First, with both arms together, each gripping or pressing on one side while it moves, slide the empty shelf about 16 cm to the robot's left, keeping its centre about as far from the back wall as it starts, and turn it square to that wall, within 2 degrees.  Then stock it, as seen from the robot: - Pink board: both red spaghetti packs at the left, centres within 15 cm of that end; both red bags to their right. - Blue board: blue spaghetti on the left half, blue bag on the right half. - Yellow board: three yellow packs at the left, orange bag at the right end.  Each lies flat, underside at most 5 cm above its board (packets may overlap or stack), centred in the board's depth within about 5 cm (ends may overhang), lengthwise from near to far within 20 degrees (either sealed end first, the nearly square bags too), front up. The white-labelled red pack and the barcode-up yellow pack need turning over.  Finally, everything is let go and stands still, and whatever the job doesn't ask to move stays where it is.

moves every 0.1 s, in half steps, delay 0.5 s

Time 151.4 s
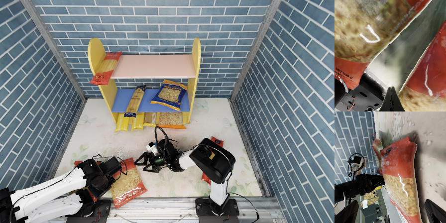C550 R468706327408535485536593502093 L428714302491600500565506576000

R457500497504506499500 L510500518509500497500
R457500497504504499500 L508500518508500497500
R452498489 L512500517507500496500
R449500481500498500500 L515498520509502495500
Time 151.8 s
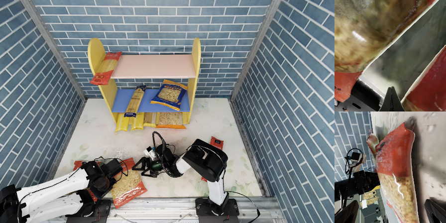C550 R464710322408536484536593502093 L428718302491600500564506576000

R452500476 L518498522510502492500
R455500473500496500500 L520498521510502492500
R466502473 L521498520510502491500
R473504477497496499500 L521498518508500491500
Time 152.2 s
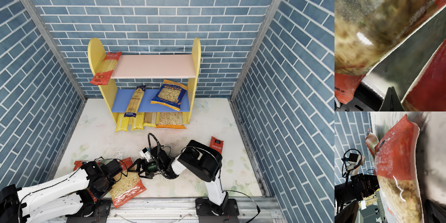C550 R458711321408536485536593503092 L427719302489599499564508576000

R484504482 L520498515506500492500
R490504489 L516498511504500492500
R492506488497500499460 L516498510504500492500
R492508488497500499460 L516498510504500492500
